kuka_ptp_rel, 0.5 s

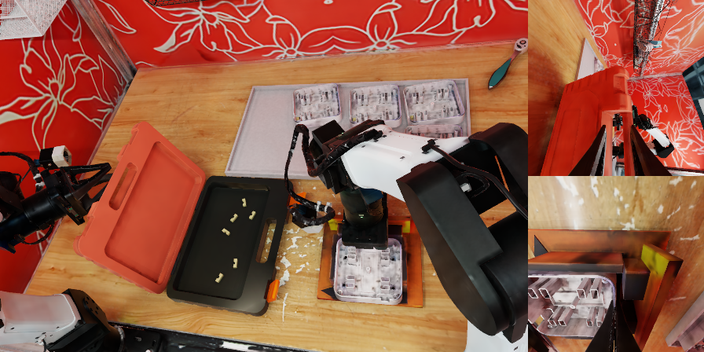R joints 38 99 60 -52 1 -55, 231 -134 41, 0 -1 -100, 100 3 0, 2. L joints 44 70 36 -44 82 -3, 250 309 195, 70 -71 -13, -1 -19 98, 32. Camera -92 -191 705, 53 32 -79, 19 -95 -26

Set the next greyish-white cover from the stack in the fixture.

R: PTP_REL {A1 -0.04, A2 0.27, A3 0.15, A4 0.13, A5 0.01, A6 -0.07}
R: GRIP(0.0)
L: GRIP(32.3)
